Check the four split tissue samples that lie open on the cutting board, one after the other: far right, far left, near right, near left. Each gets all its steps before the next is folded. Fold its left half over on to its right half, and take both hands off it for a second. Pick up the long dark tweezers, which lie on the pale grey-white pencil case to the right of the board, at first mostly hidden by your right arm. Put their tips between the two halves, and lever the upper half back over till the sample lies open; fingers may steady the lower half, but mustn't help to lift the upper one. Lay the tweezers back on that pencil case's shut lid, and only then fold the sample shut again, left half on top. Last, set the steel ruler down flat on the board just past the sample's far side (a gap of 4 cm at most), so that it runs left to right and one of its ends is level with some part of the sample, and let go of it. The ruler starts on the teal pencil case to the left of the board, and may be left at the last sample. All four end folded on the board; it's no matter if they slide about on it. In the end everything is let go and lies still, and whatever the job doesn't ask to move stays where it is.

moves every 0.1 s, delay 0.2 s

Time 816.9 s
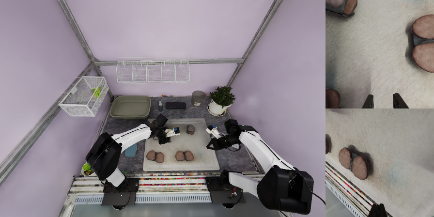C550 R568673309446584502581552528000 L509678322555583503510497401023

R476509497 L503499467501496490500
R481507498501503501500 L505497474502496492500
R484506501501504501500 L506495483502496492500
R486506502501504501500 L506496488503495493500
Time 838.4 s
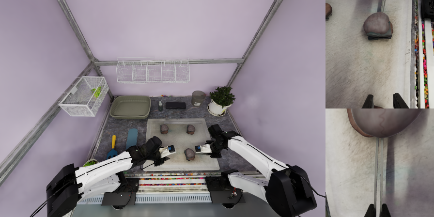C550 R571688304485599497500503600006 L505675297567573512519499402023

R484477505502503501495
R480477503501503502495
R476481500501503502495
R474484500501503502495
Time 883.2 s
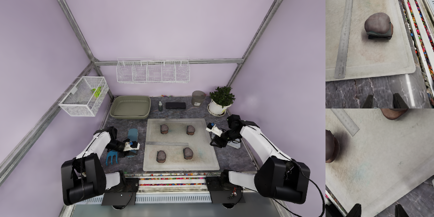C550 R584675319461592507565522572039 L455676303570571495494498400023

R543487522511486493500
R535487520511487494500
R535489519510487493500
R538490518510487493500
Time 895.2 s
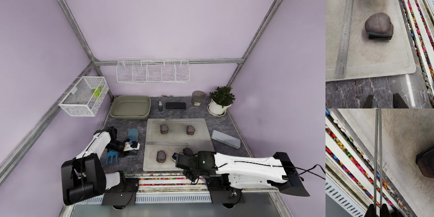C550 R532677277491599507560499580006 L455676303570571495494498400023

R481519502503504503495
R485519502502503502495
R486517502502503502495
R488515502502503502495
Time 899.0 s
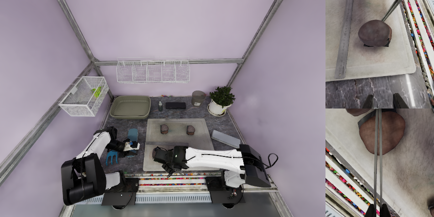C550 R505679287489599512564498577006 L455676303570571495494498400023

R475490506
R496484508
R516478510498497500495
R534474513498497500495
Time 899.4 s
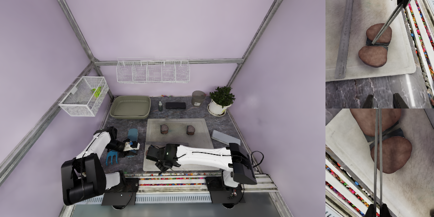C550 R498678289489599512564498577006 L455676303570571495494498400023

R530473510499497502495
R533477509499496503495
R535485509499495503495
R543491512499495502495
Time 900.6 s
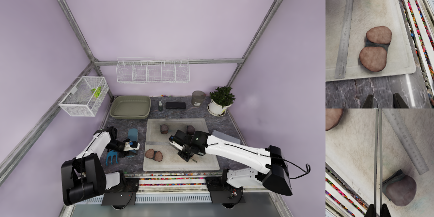C550 R532672302489599512561497579006 L455676303570571495494498400023

R529493508500493504495
R528493508500492504495
R530495507499491504495
R538496509499492504495
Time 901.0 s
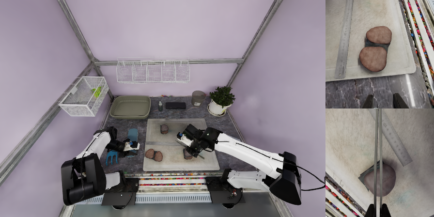C550 R542671306488598513559497580006 L455676303570571495494498400023

R530496506499493504495
R528495504499491504495
R529496505499490504495
R536496507499491504495
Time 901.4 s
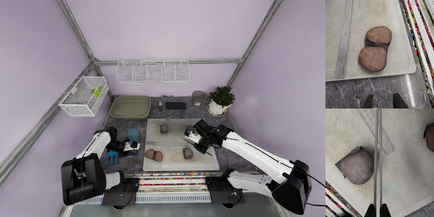C550 R554672310487598512558498581006 L455676303570571495494498400023

R528496504500491504495
R527496504500490505495
R528496505500489505495
R534496507500491505495
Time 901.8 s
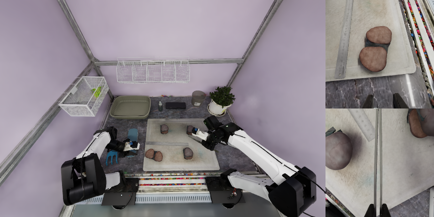C550 R565672314487598511556498583006 L455676303570571495494498400023

R525496505500491505495
R523496506500489505495
R526496509501489506495
R533494513502491506495
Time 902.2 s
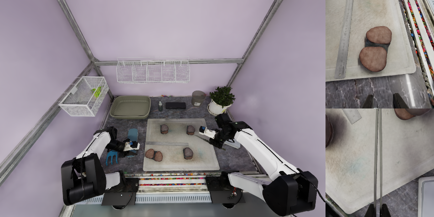C550 R577673317486598510554499584006 L455676303570571495494498400023

R524492512503491505495
R522491512503490506495
R525492513503490506495
R532493515502492506495
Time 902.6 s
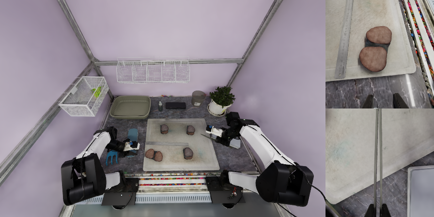C550 R589673321485598509551500586006 L455676303570571495494498400023

R525494512503493505495
R523496511503492506495
R525497512503492506495
R532498515503493506495
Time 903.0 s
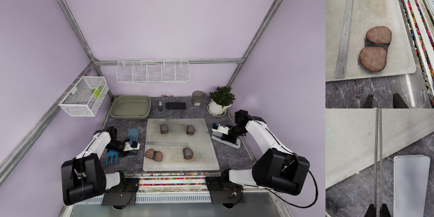C550 R602674325483598508548501588006 L455676303570571495494498400023

R525498513503493505495
R519498510504493505495
R515498509504493505495
R515499510504495505495
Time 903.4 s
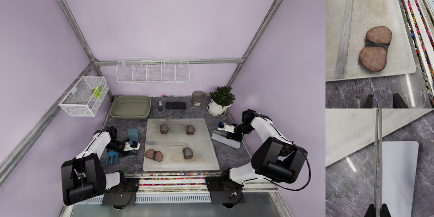C550 R611676328482598507546502589006 L455676303570571495494498400023

R513499510504496505495
R509498509504497505495
R507496509504497504495
R506495508504498504495
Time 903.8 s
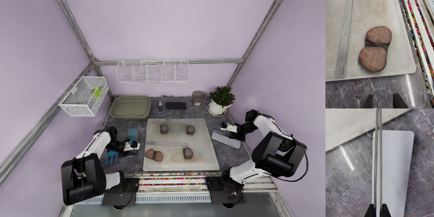C550 R617678329480598507543503590006 L455676303570571495494498400023

R506495508504498504495
R506496507503498505495
R506496507503498505495
R503496506503499505495
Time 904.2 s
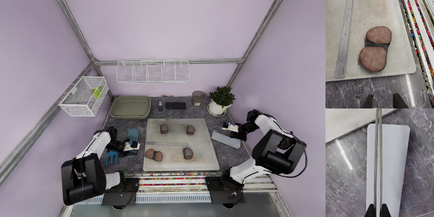C550 R619679331480598507541502591006 L455676303570571495494498400023

R500494504503499504495
R497493503503499504495
R497493503503500504495
R497493503503500504495
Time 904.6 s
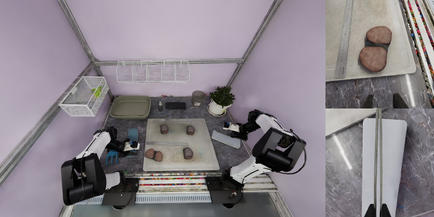C550 R621680331480598507541502591006 L455676303570571495494498400023

R497493503503500504495
R497494503503500504495
R497495501501500503495
R497497499
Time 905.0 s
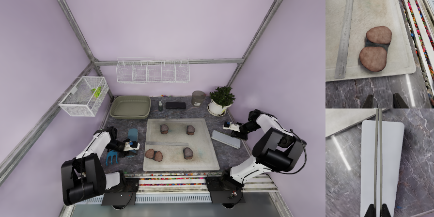C550 R621679333478597509541500591006 L455676303570571495494498400023

R498499498
R499500498
hold
hold
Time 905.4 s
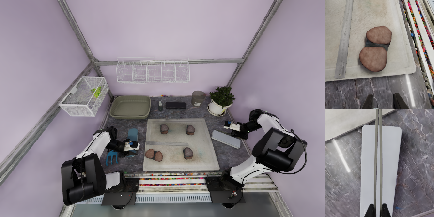C550 R620678333476597510540501591006 L455676303570571495494498400023

hold
hold
R500516500
R499531500500499500495
R499533500
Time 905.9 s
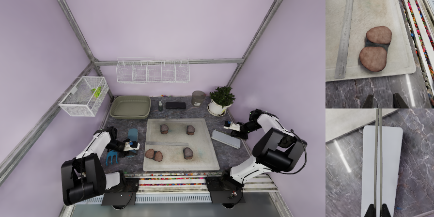C550 R620678332476597509540501591006 L455676303570571495494498400023

R499532501
R502525505503499499495
R502520505503499498495
R501519503
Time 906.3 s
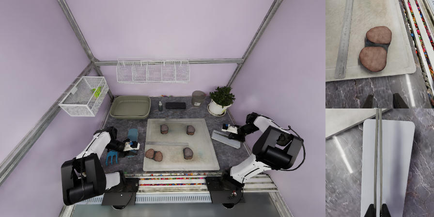C550 R620687332475597508540503592006 L455676303570571495494498400023

R500514503
R500510502
R499507501501500500525
R498506500501500500525
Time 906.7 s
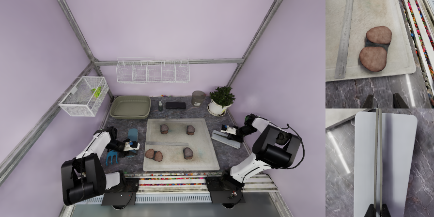C550 R620690332476597509540501592009 L455676303570571495494498400023

R498506499500500500518
R498506498
R498504499
R499503500
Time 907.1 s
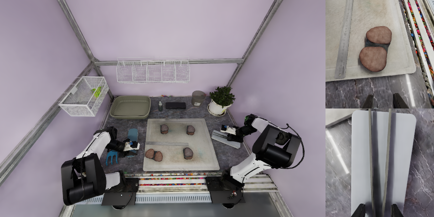C550 R620691332476597509540501592030 L455676303570571495494498400023

R499490500
R499479500
R493465498499503502500
R488453498499506504500
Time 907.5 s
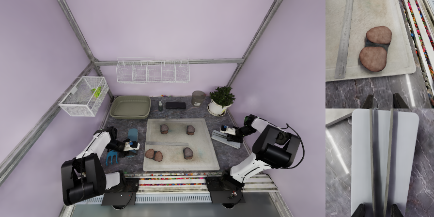C550 R620690332475597509540502592030 L455676303570571495494498400023

R483446496499509505500
R484457494499507505500
R472468490498508506500
R462476486496509507500
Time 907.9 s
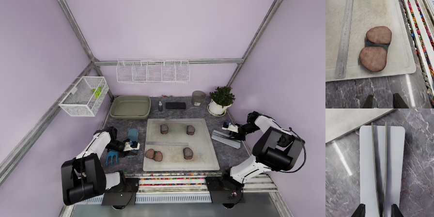C550 R618680332474596511545502589030 L455676303570571495494498400023

R453478485496510508500
R462481487497509507500
R463487487497510507470
R461492486497511507470
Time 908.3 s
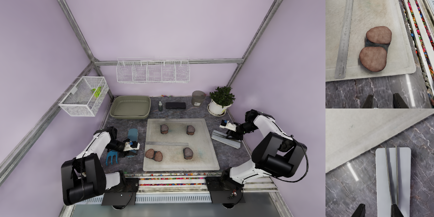C550 R607674329469594510550507586030 L455676303570571495494498400023

R454494485497511507489
R464492490499510505500
R466491494501511505500
R464493495501512506500
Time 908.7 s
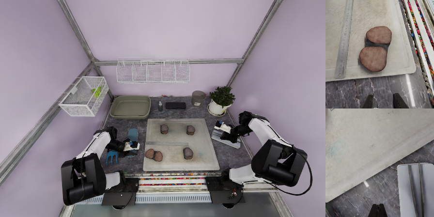C550 R594674324464593508555515582000 L455676303570571495494498400023

R457494492500512506500
R466493495500511505500
R466492496501512506500
R464494496500513506500
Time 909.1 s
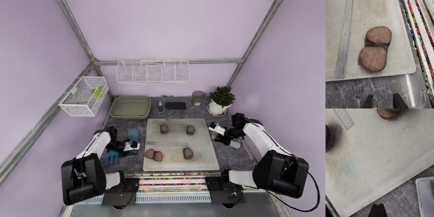C550 R582674321460591509561519577000 L455676303570571495494498400023

R457494493500513507500
R466493497501511506500
R467493498501513506500
R465493499501514507500
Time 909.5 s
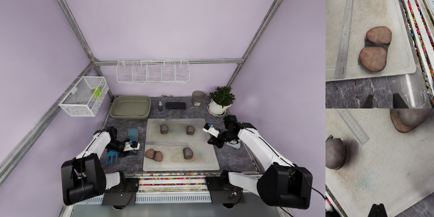C550 R570674317456589510565524572000 L455676303570571495494498400023

R458494496500514507500
R467493499501512507500
R467492501501514507500
R464493501501514507500
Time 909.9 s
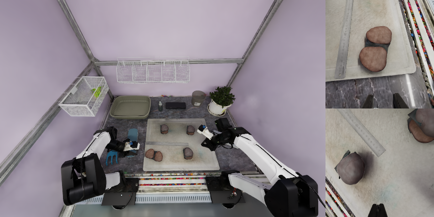C550 R558674313453587512570530565000 L455676303570571495494498400023

R457492499502514507500
R467492503503513506500
R469492506503516506500
R466492506503517506500
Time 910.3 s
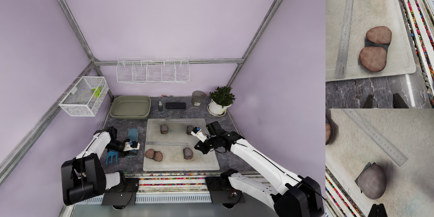C550 R547674308449585511572535560000 L455676303570571495494498400023

R459491504504516507500
R466490507504515507500
R466489510505517508500 L500502502
R463490509504517508500 L501503504500502500500
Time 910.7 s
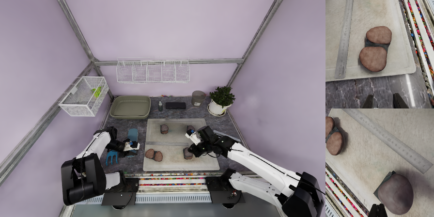C550 R535675305447584514576539552000 L455676303570571495494498400023

R456492505504516509500 L502505506
R464492507504515508500 L501505506
R463492509504516509500 L501504508501502500500
R460492509504517510500 L501504509501502501500
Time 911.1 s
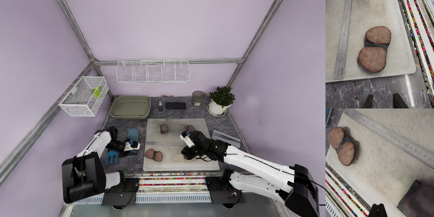C550 R524676301445582517579543544000 L455677304570571493493497400023

R455494507504516510500 L501505510501503500500
R461490508505514510500 L500504511
R464488512506514511500 L500503511
R466485514507514512500 L500502510502502501500
